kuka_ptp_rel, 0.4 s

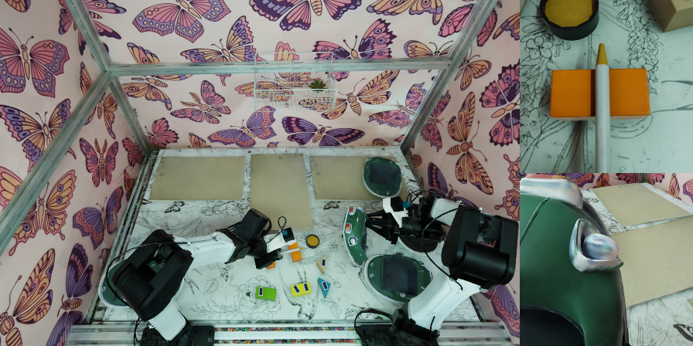R joints -23 104 58 -70 -77 -115, 295 -251 147, 30 93 -20, 95 -31 -2, 20. L joints -41 95 43 -5 24 30, 234 15 42, 13 -64 -76, -98 -21 2, 24. Camera -116 61 883, 63 1 -77, -1 -100 -2

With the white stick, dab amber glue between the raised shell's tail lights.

R: PTP_REL {A1 -0.07, A2 -0.04, A3 -0.09, A4 0.11, A5 -0.05, A6 0.17}
R: GRIP(0.0)
L: PTP_REL {A1 -0.49, A2 1.46, A3 0.14, A4 1.50, A5 -0.28, A6 -0.44}
L: GRIP(23.7)
